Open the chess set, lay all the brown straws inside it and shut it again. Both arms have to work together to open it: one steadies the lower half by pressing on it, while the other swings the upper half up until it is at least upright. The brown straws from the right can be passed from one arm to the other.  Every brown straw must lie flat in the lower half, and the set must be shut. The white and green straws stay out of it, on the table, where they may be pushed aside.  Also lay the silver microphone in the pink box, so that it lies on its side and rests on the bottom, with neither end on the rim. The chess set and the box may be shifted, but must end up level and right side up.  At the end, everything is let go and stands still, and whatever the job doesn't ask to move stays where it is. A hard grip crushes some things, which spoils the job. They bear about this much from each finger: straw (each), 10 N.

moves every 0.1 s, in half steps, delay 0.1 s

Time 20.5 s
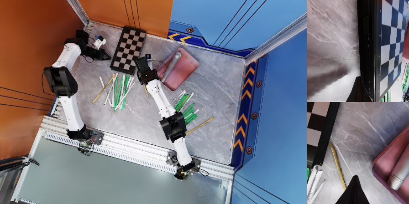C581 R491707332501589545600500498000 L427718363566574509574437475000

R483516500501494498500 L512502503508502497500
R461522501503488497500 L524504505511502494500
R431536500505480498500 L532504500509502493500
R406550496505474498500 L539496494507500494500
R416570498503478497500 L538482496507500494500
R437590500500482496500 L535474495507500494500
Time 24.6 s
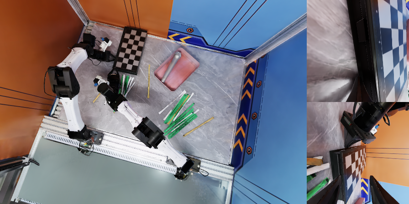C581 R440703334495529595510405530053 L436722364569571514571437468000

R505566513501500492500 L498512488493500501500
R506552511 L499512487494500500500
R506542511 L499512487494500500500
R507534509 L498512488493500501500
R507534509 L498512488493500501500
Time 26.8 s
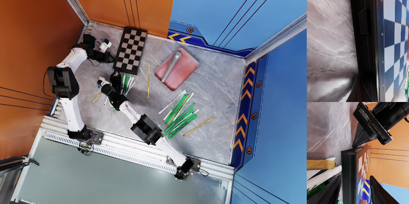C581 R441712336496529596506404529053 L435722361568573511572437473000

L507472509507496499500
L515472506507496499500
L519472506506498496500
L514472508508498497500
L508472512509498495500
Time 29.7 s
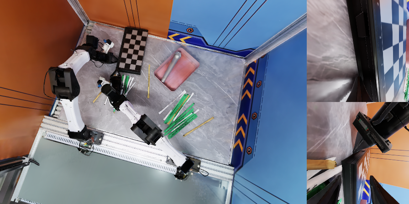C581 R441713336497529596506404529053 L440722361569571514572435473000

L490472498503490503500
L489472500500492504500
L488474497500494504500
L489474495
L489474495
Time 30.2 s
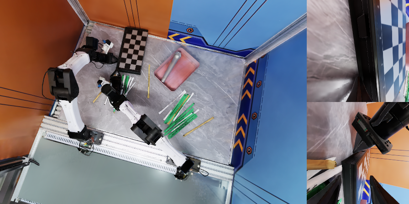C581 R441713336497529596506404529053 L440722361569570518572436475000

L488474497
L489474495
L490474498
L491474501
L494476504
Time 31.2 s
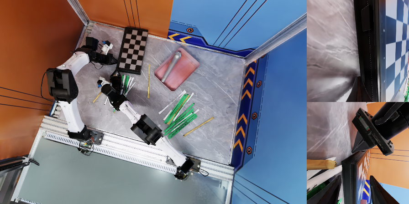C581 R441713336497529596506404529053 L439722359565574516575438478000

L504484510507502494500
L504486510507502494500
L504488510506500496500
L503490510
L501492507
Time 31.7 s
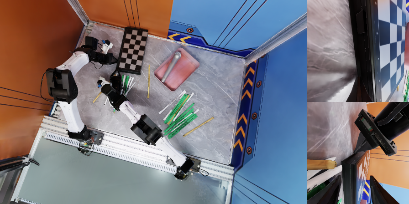C581 R441713336496529596506404529053 L439720360567572517574437477000

L500496504
hold
hold
hold
R510486497503492503500 L489502500497506501500
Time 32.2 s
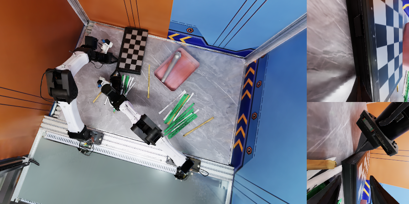C581 R441713336496529596506404529053 L439719360567572518574437476000

R522472494506484507500 L479502498496512500500
R549460490508480507500 L468504504495514502500
R569450496510480508500 L461526501490514503500
R585448498513482510500 L464550494484512502500
R589448499513484510500 L470568488480512502500
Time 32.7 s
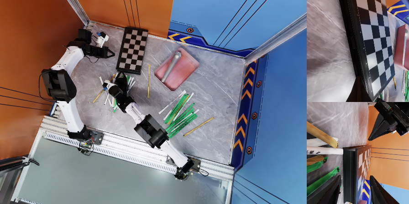C581 R451711332489531594504405532053 L435710367568570522573439468000

R604464495512488507500 L485568479480510502500
R618480492510490502500 L495562476482508501500
R613498503508494501500 L501556472482506501500
R601506517506496500500 L502552475485506500500
R568512541506496500500 L502552479485504500500
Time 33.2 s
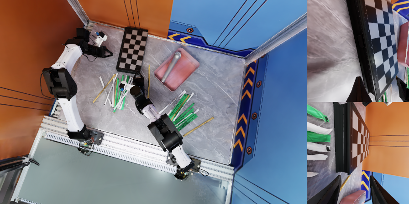C581 R476708331487530594505405531053 L432712367568571518572439467000

R543520552505496498500 L502552479485504500500
R515518558507496499500 L501548481487502501500
R496526563504498500500 L500532485491502501500
R480538544501500498500 L501512492
R473544524497502497500 L500504496
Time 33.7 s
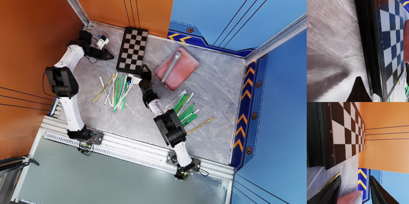C581 R484706341487525596507404526053 L432718365568572513572437470000

R471548508494506493500 L502502496
R467550502491508494500 L502502496
R467552497491510494500 L502504496
R471552497491512494500
R477554499493514497500
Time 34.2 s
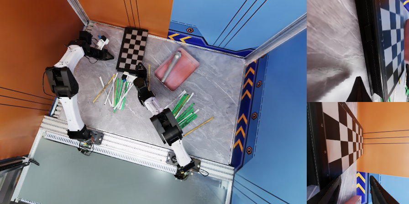C581 R477705343488524596508403525053 L432719365568572512572437470000

R478552500493514497500
R489550500494510498500
R497546501494508498500
R512546486495508496500
R520544472493510495500
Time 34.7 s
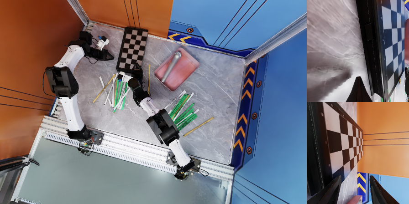C581 R473705343491524597509404525053 L432719364568572512572437470000

R513540447493508495500
R497524428493506497500
R474522425490504494500
R458520429490502494500
R436514465491504494500
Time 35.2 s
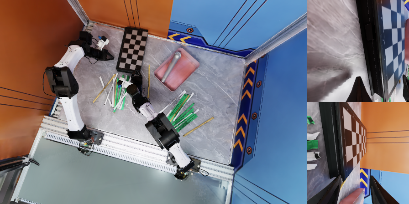C581 R471707333493527596507404528053 L432719364568572512572437470000

R424510497495506496500
R410502526498508499500
R403516536500506500500
R425560526492506493500
R445584519487506488500
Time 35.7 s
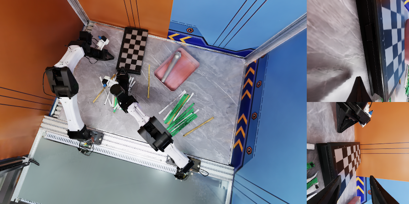C581 R451697334491522597512403523053 L432719365568572512572437470000

R468590515487506488500
R479580515491506490500
R492566510492506493500
R498558506494506493500
R502554501494504493500
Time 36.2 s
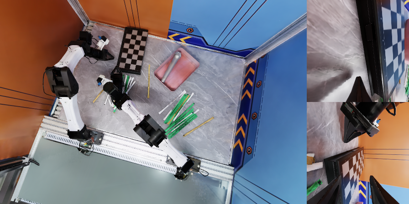C581 R444703337492525596510404526053 L432719365568572512572437470000

R503552499496504494500
R501554498496504494500
R501554498496504494500
R501548498495502496500
R501530498
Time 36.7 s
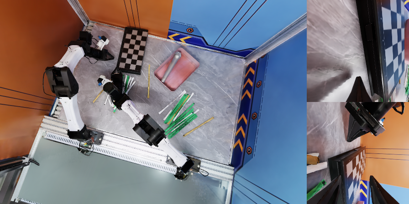C581 R444707337493527596508404527053 L432719365568572512572437470000

R502504501
R501490503
R499490502
R499490502
R499490502
R499490502
R499490502
R499492502
R499492502
R499492502
R499494502
R500494500
R500494500
R500496500
R506492500502496501500 L511498500500492500500
R512490498504492502500 L522496500500486500500
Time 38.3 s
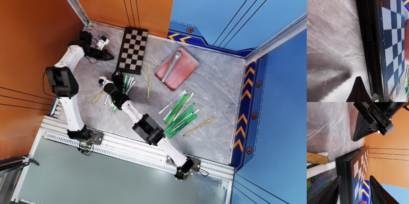C581 R444710337494528596507404528053 L432719365568572512572437470000

R519492495504488502500 L530492491498484499500
R526488493503488499500 L541474491504484502500
R529476497504488500500 L538474492505488504500
R531474498504488500500 L530474501507490505500
R528480494504488500500 L516476513509492506500
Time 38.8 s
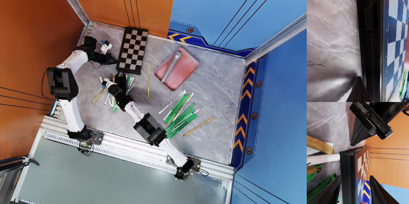C581 R448712335490528595506404529053 L438722359569571512572434480000

R526482493503488499500 L508480516509494506500
R515482495503490499500 L508482512509496506500
R505480498503492499500 L511482509509498506500
R498478499504494500500 L510482508509498506500
R499482497 L505480509509498506500
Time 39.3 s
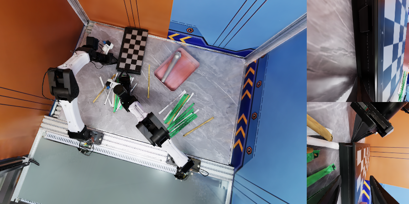C581 R452712335487528595505404529053 L440722359568572514573434481000

R500482496 L505480509509500506500
R502484496 L505480509509500506500
R501486498 L505480509509500506500
R500490500 L505480509509500506500
R502496501 L505480509507500503500
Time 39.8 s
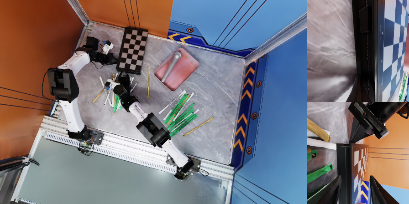C581 R452710334485527595505404528053 L440721359567572515574435481000

R504504500 L503484508506500500500
R504506500 L495492507
L494500504
L493502501
L495502502
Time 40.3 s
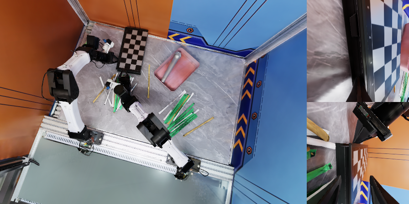C581 R452710334485527595504404528053 L442719360567572517574436478000

L496502500
hold
L500506500
L502510501
L504514502
L504518500
L504524500
L503528499
L502532496
L502536494
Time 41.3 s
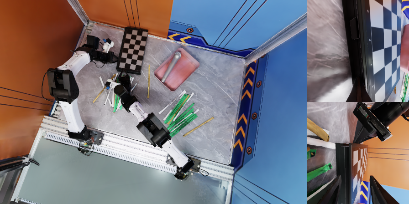C581 R452710334485527595504404528053 L442719361567572519574436478000

L503536493
L502532494
L502530494
L502528494
L502530494495500502500
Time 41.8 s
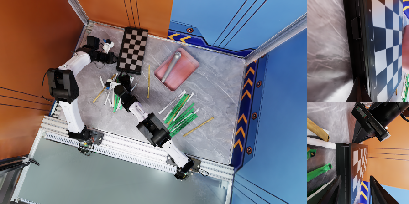C581 R452710334485527595504404528053 L442720361567571519574436478000

L503528493493500501500
L503528493493500501500
L503528493493500501500
L503524493
L500516494
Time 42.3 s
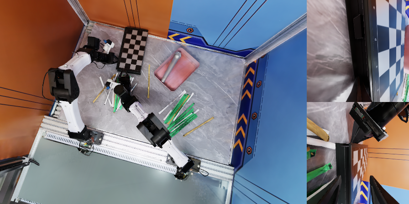C581 R452710334485527595504404528053 L442721361567572519574436478000

L500516494
L500516496
L500516496
L500516496
L500514496
L500516496
L500514496
L500516496
L500514496
R499508508 L500516496
R500516515498500499500 L500516496
R503516525 L500516496
R508522533 L500516496
R512536533495500496500 L500516496
R514552529492500493500 L500514496
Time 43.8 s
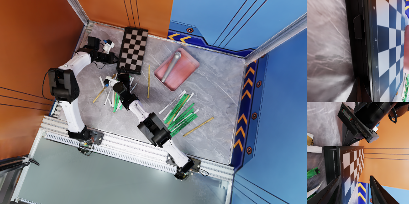C581 R452704338485523596508403525053 L442721361568571519574436478000

R511564522490500492500 L498514495
R507568516489498489500 L498514495
R505562515491498490500 L498514495
R505556515493500491500 L498514495
R505546513497502497500 L498514495
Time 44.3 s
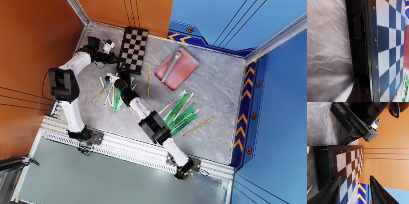C581 R453704342485524596508404525053 L442721361568571519574436478000

R506540511497502501500 L498514495
R511536505503506514500 L498514495
R514526502507510526500 L498514495
R520522498511514537500 L498514495
R525526493511514541500 L498514495
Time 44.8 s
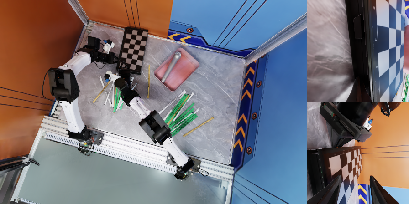C581 R453702343484519597517404522053 L442721361568571519574436478000

R525528491510516539500 L498514495
R523524492510514534500 L498514495
R517526494508510523500 L498514495
R515534495504508512500 L498514495
R510540496500506504500 L498514495
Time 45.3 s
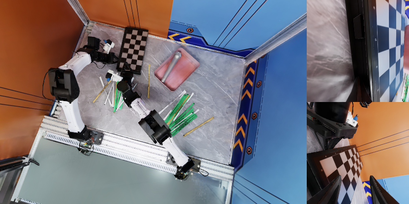C581 R455699343487510599538408514053 L442721361568571519574436478000

R509546495 L498514495
R510548496496504498494 L498514495
R510550496494504498494 L498514495
R508550497495502496488 L498514495
R505540498495502496488 L498514495
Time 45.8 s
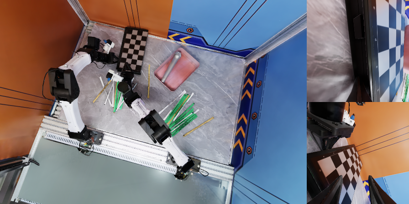C581 R456700343489508599540409512047 L442721361568571519574436478000

R503522499497502497488 L498514495
R500502500500500500488 L498514495
R499490502502500501488 L498514495
R497490501502500501488 L498514495
R498492499502500501488 L498514495
